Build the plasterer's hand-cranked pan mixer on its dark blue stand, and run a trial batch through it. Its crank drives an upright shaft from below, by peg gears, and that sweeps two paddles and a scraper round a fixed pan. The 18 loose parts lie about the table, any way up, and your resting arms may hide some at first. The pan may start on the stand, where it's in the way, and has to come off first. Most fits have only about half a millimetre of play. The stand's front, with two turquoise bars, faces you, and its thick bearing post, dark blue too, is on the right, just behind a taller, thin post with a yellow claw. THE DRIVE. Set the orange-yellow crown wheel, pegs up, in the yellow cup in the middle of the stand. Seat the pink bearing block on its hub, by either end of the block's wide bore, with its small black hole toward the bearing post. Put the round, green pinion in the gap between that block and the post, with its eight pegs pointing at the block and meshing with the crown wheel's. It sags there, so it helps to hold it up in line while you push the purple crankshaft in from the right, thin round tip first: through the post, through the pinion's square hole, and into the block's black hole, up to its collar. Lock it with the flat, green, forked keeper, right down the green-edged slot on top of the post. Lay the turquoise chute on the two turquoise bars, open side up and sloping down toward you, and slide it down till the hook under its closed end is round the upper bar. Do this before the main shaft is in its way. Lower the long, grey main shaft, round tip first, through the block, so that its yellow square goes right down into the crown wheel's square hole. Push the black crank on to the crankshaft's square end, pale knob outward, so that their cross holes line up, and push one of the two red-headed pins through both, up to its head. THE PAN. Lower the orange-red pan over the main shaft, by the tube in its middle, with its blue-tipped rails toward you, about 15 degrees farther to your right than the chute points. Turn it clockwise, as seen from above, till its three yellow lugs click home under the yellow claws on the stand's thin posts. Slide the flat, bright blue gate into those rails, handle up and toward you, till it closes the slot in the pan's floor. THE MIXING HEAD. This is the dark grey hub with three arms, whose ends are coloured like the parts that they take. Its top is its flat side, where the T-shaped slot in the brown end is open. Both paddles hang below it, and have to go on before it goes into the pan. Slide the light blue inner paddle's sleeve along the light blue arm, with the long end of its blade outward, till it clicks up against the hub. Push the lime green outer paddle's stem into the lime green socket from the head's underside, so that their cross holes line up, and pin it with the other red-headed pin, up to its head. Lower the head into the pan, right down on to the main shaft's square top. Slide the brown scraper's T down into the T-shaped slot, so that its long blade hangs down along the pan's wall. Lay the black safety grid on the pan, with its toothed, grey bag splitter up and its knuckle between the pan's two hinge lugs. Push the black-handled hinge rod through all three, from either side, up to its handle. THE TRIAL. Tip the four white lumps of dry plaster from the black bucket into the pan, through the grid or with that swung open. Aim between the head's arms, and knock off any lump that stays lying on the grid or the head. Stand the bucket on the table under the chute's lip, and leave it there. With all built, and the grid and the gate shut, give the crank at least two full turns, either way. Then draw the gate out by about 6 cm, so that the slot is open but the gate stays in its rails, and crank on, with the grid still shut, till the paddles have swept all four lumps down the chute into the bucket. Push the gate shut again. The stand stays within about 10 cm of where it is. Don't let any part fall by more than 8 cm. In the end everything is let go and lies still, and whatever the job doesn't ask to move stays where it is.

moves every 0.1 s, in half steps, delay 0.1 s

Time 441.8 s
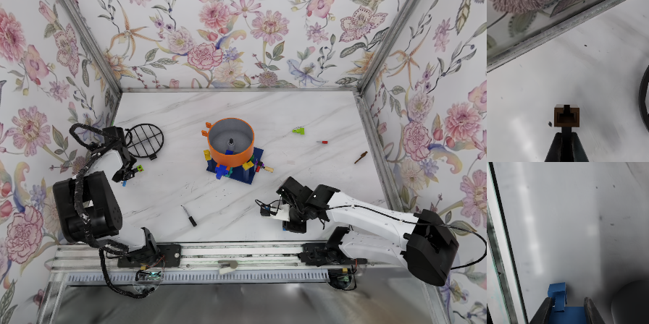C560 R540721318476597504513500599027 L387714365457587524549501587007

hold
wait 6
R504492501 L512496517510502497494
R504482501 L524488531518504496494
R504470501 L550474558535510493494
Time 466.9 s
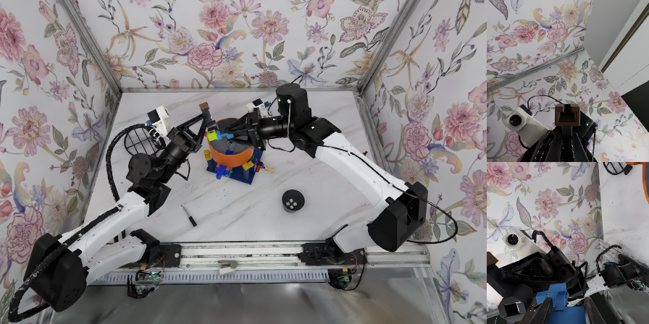C560 R492643356404528504527595483027 L480629362563457564495415448007

R508518499512502498490 L525566507482510515494
R508516499508502499490 L525562505483510512494
R506514497508500499490 L523558503485510512494
R506514497506500499490 L523558503485510512494
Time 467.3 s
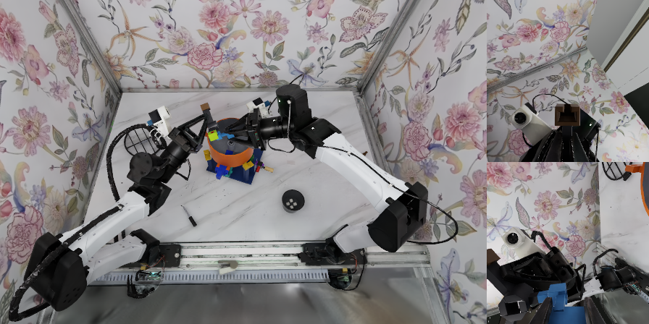C560 R492644357404529506528595486027 L480630362564458565496414449007

R506514497506500499490 L522558501485510512494
R506512497506500499490 L522558501485510512494
R505508495506500499490 L522558501485510512494
R503502496 L523558503485510512494
R501496496 L522558501485510512494
R501492496 L522558501485510512494
R499486496 L522558501485510512494
R499480494 L522558501485510512494
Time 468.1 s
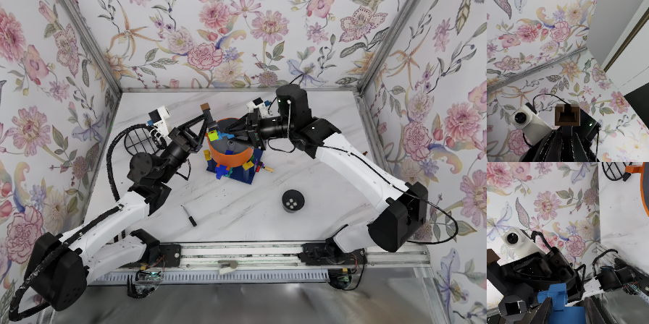C560 R492644357405529506528595486027 L480630362564458565496414449007

R497478494 L523560503483510512494
R497476496 L525562505481510513494
R496472497 L525566505482508515494
R496470497504498503490 L525568507482508515494
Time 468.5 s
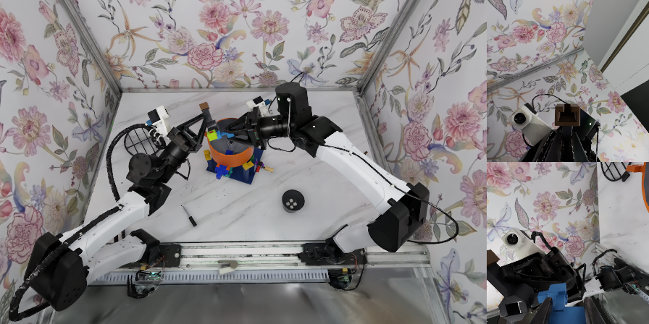C560 R492642356405531507530594486027 L480628362563456564494415447007

R494466497505498505490 L525570507480508517494
R494464497507498505490 L525572509480508517494
R494466499507498507490 L527574508478508517494
R494468499509498507490 L528574510478508517494
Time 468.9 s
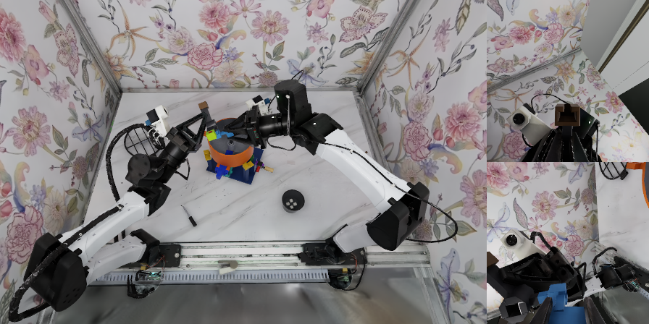C560 R491641356406533506532594485027 L480627361563454563493416446007

R494472501509498509490 L528576510478508517494
R496472501509498509490 L528576510478508517494
R496472501509498509490 L528576510478508517494
R494472501509498509490 L528576510478508517494
R496472501509498509490 L528576510478508517494
R496472501509498509490 L528578510478508517494
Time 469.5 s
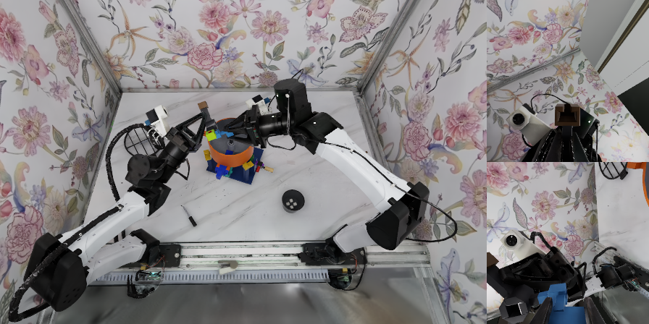C560 R491641356406533506532594485027 L479627361563454563493416446007

R496474501509498509490 L530578512476510519494
R496474501509498509490 L528578512476508519494
R498486498506500503490 L530578512476510519494
R501494496504500499490 L530578512476510519494
R501498496 L530580512476510519494
R499490494499502494490 L530580512476510519494
R499482494494504489490 L530580512476510519494
R499482494505500491490 L530580512476508519494
R499490496516498496490 L532586514475508522494
